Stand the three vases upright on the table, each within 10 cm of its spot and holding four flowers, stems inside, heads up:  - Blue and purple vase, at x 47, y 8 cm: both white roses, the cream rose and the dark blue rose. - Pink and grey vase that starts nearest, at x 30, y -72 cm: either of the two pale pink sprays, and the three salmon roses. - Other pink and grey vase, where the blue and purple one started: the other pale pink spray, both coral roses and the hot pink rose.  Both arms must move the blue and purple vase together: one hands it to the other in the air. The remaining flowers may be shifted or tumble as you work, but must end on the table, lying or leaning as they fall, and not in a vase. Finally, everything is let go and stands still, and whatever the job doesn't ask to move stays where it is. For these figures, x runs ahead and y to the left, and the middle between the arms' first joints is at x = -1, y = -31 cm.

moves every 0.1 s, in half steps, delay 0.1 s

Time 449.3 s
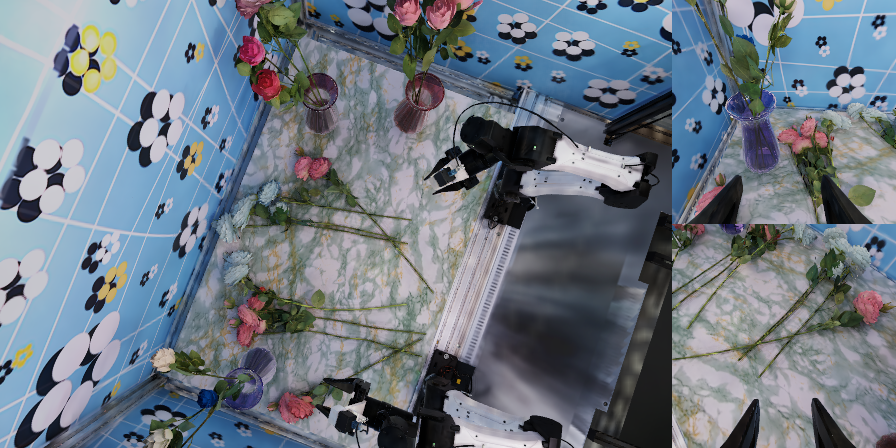C586 R560746290435566463449498586036 L496729172408527528529500596056

hold
hold
hold
hold
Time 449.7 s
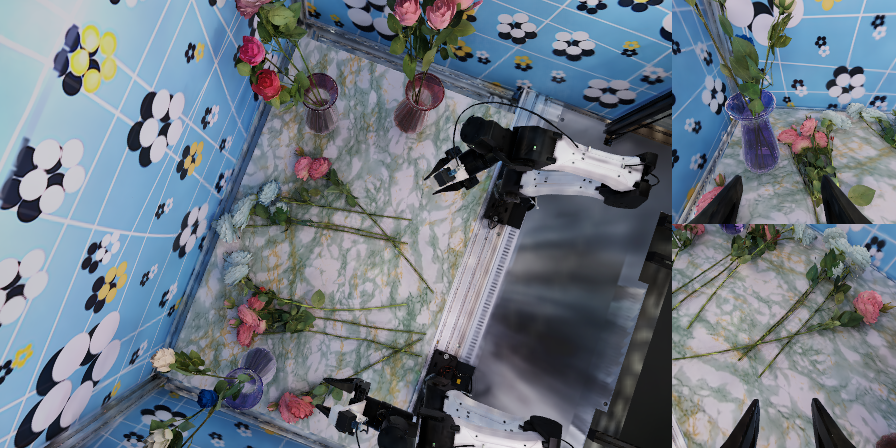C586 R560746290435566463449498586036 L496729172408527528529500596056

hold
hold
hold
hold
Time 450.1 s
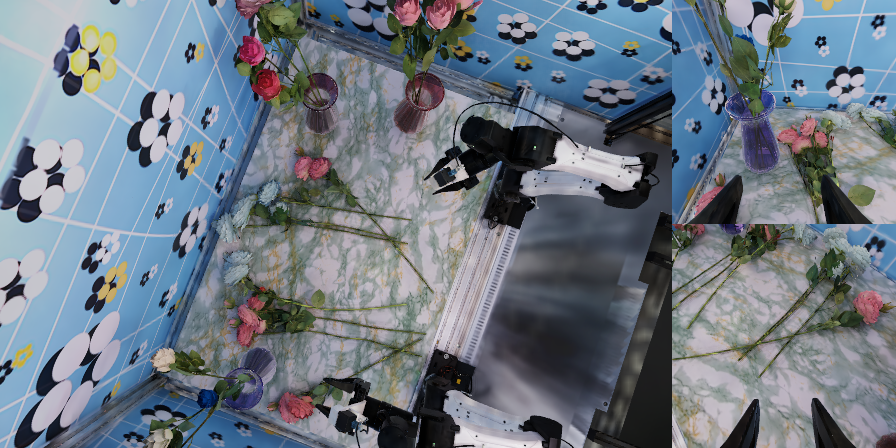C586 R560746290435566463449498586036 L496729172408527528529500596056

hold
hold
hold
hold
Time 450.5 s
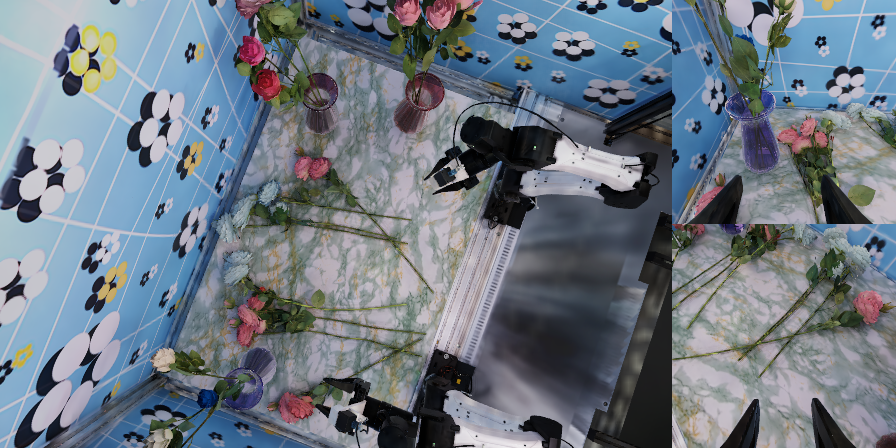C586 R560746290435566463449498586036 L496729172408527528529500596056

done
